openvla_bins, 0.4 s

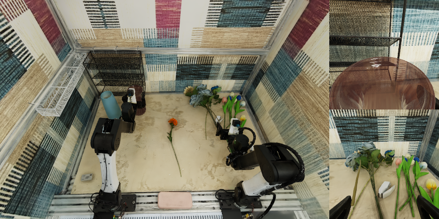R 364 88 898, 2 -70 72, 100 3 0, 92. L -182 -97 980, 10 -81 58, 100 7 -7, 92. Camera 884, 0 -62 -78

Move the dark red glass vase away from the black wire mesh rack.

128 128 128 128 128 128 255 129 123 133 127 128 128 255
